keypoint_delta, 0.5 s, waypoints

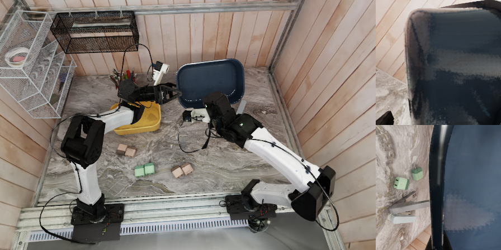R 82 675 501, -12 54 84, -9 -84 53, 5. L -30 646 541, 99 -15 -6, -15 -67 -73, 93. Camera 948, -1 85 52, 100 1 0

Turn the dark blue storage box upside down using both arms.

R500500500500496503501504498 L501482499499503495500494502
